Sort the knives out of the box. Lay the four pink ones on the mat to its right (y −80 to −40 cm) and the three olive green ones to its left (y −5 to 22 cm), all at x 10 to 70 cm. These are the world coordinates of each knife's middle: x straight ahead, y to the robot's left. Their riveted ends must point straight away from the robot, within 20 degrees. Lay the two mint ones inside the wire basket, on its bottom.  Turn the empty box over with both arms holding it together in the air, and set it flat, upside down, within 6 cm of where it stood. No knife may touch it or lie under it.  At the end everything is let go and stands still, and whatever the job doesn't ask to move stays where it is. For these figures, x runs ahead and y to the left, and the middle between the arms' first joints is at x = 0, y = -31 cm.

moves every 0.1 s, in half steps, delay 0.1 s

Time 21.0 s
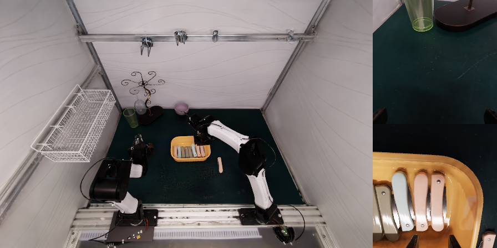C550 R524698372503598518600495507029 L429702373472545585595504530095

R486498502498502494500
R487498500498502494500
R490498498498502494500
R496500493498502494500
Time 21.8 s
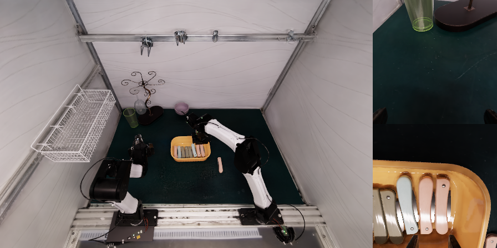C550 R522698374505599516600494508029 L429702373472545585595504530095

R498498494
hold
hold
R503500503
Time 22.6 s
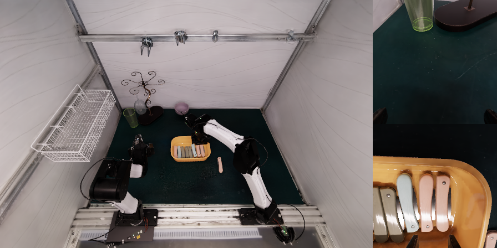C550 R522698373507598516599492507029 L429702373472545585595504530095

R494526508499500517500
R486552515499500533500
R485578510498498531500
R483570514503498529500
R473530523511496525500
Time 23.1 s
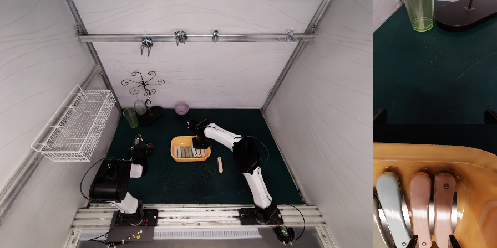C550 R523709371504599511600495505029 L429702373472545585595504530095

R470514520513496521500
R475510516510496518500
R482522507506496513500
R485534505503496510500
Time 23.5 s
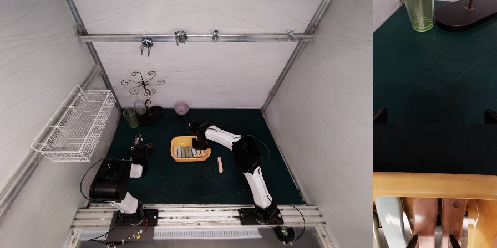C550 R522714373498599514600501505029 L429702373472545585595504530095

R485532505501496510500
R488532505501496510500
R488532505501496510500
R485532505501496510500
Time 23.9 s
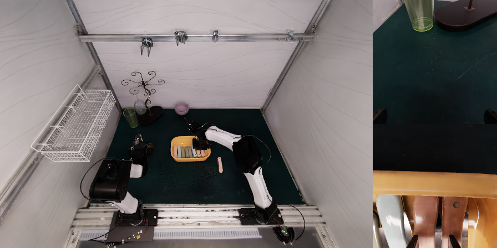C550 R522714373497599515600502505029 L429702373472545585595504530095

R487532503499496508495
R487532503499496508495
R485532505499496508492
R487534500499496508494
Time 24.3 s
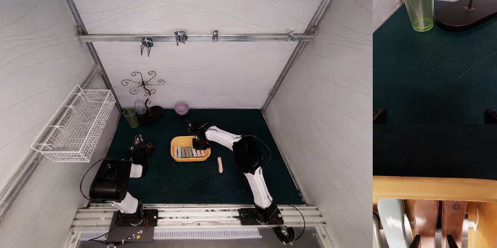C550 R521714374497598517600502505024 L429702373472545585595504530095

R492534497497496505492
R493534495495496504492
R492534494494494505492
R497532490494496502494
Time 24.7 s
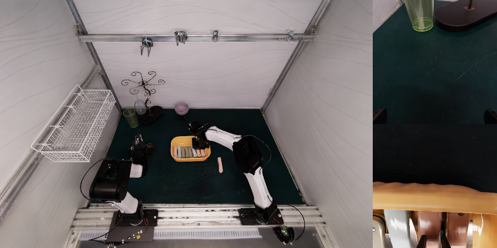C550 R520714375495598519600505505013 L429702373472545585595504530095

R498528491494496502495
R498522491494496502495
R498502491494496502495
R495482491494496502500
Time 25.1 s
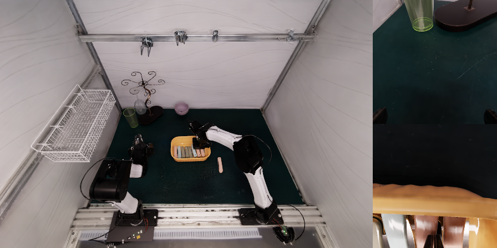C550 R521714376495598519600505505002 L429702373472545585595504530095

R494452490494496502500
R494424490494496502500
R496406493
R499390493
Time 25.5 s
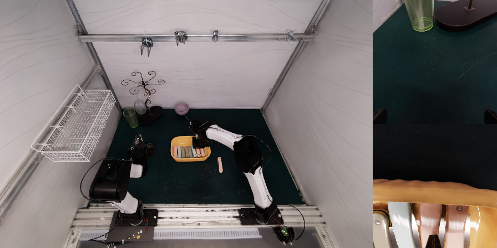C550 R520712375494599516600506505000 L429702373472545585595504530095

R504384489
R507386486
R519402460496488495500
R531422431492478491500
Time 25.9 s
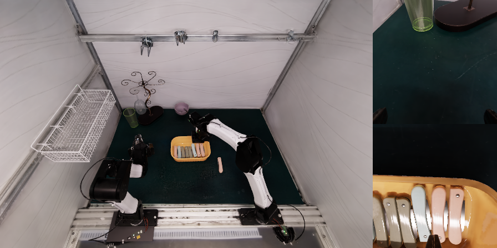C550 R519699377492598517600507505000 L429702373472545585595504530095

R540430408490472488500
R537424402495468491500 L528492499492500499495
R533422406498466494500 L558486497482500497495
R534430410499464496500 L581474499478500495492
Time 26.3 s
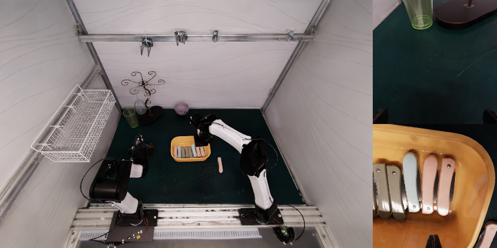C550 R523694366497599510599501517000 L432703372473548584596505528092

R526444435500472497500 L555472500483496496492
R528454434497472497500 L546486489476490497492
R528458431497472497500 L548500480469490498492
R533460419497468497500 L561492482466490497492
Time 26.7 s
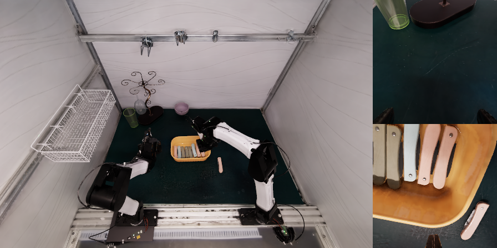C550 R527691357499600508596499528000 L444698374477553582597504524082

R527456433499472498500 L549490484475492498492
R525458434498472501500 L545496482470490499492
R525466431497472500500 L549508477466490500492
R532476417496468498500 L563504481463490500492
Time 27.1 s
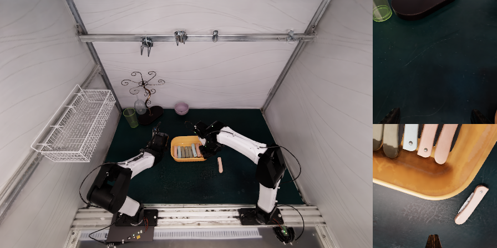C550 R531690346502600504591497542000 L457694374480564574597505523068

R524472435498474501500 L550504481472492501492
R522478436497472503500 L544510478470492502492
R525484437497472503500 L547516475467492502492
R529496423496468501500 L563514481464492501492
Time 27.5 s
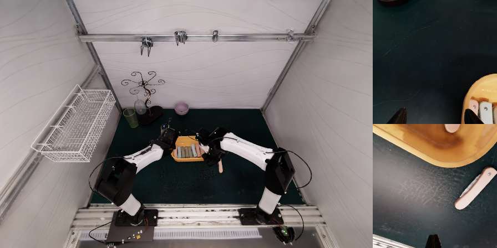C550 R535691336505600500585496553000 L469693373482573566598505521056

R520488438498474504500 L553510481472494501492
R517494443500474506500 L553514476472494501492
R517502443498474507500 L553520473466494500492
R524516432495470504500 L571520479465496499492
